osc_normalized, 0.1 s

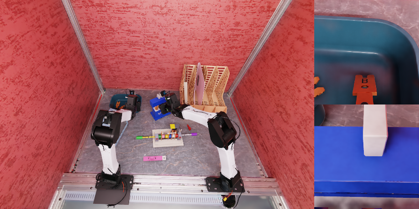R 476 43 112, 66 40 -64, 51 -86 -1, 38. L 506 256 85, 81 8 -59, 9 -100 -1, 15. Camera -135 86 872, 63 0 -77, 2 -100 2

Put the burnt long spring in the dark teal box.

[0.000, 0.000, 0.000, 0.000, 0.000, 0.000, 0.14, 0.000, 0.000, 0.000, 0.005, 0.010, -0.001, 0.20]
